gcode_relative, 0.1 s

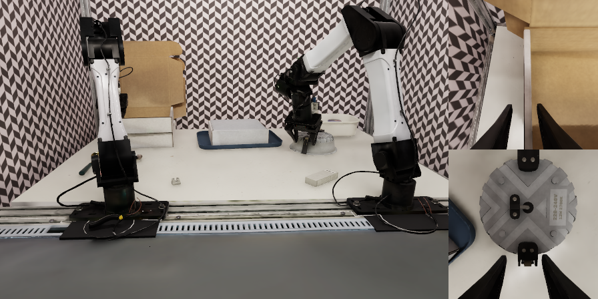R 381 -201 48, 31 -22 -93, -59 -81 -1, 53. L 529 452 97, 55 6 -83, 11 -99 0, 36. Camera -633 101 340, 95 -3 -30, -4 -100 0

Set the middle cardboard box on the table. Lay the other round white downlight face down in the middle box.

T1 G91 G1 X-0.1 Y0.6 Z0.2 A0.0 B0.0 C0.0 S54.2
T2 G91 G1 X-0.1 Y0.8 Z0.1 A0.0 B0.0 C0.0 S35.4
